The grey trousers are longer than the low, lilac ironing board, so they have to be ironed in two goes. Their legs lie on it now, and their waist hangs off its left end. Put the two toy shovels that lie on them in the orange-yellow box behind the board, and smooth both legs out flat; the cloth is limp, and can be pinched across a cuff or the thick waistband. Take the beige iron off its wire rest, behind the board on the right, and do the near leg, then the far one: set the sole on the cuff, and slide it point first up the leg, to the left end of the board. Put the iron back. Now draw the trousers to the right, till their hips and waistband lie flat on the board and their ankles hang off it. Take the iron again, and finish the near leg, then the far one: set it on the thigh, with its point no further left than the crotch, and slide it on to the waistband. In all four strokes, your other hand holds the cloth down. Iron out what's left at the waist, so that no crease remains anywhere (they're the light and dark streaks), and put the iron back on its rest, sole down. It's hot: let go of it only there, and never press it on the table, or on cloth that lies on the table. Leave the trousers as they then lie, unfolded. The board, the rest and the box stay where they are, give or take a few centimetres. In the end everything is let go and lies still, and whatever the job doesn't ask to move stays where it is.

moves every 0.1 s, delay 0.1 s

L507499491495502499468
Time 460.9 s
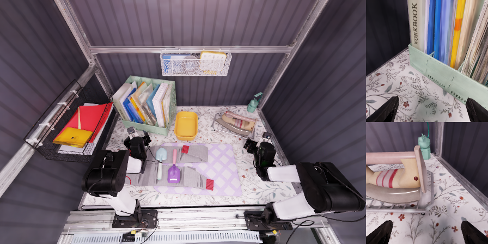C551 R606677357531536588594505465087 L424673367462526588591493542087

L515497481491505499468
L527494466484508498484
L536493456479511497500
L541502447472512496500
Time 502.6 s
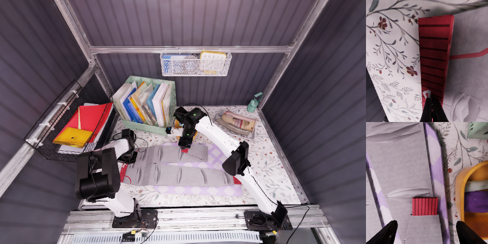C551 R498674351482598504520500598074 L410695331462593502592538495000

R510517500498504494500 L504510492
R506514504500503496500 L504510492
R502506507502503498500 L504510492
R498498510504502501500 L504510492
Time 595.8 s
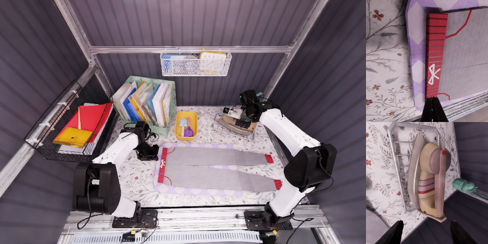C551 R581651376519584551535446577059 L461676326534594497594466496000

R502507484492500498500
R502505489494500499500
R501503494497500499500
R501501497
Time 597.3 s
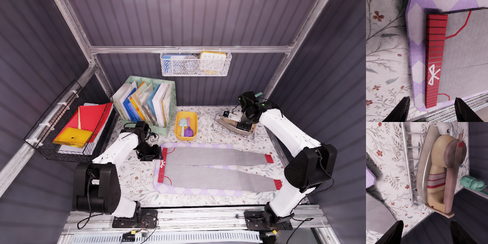C551 R582653372520587544533451581059 L461676326534594497594466496060

hold
hold
hold
hold
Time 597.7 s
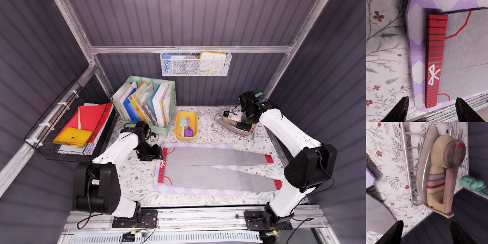C551 R582653372520587545534451580059 L461676326534594497594466496060

hold
hold
hold
hold
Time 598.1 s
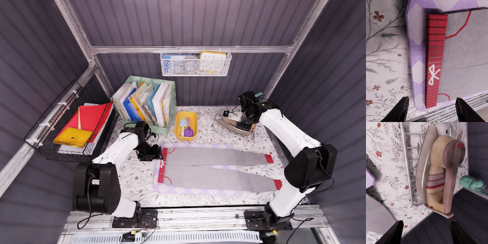C551 R582653372520587545534451580059 L461676326534594497594466496060

hold
hold
hold
hold
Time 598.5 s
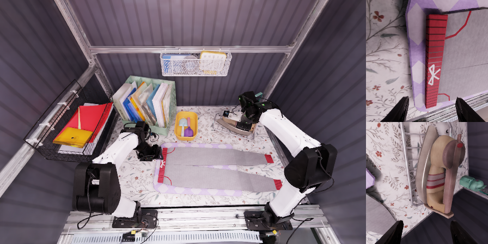C551 R582653372520587545534451580059 L461676326534594497594466496060

hold
hold
hold
hold
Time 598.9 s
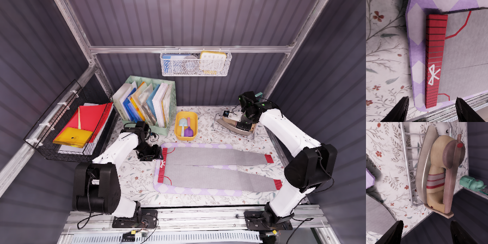C551 R582653372520587545534451580059 L461676326534594497594466496060

done
